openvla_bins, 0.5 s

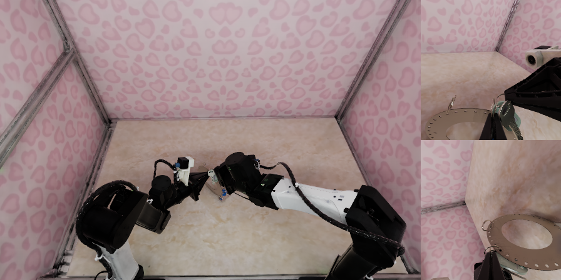R 23 106 846, -50 -14 85, 36 86 35, 1. L -13 125 863, 79 -42 45, 59 31 -75, 2. Camera 879, -1 -64 -77

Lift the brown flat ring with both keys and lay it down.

132 122 124 110 123 154 0 131 121 123 137 133 116 0
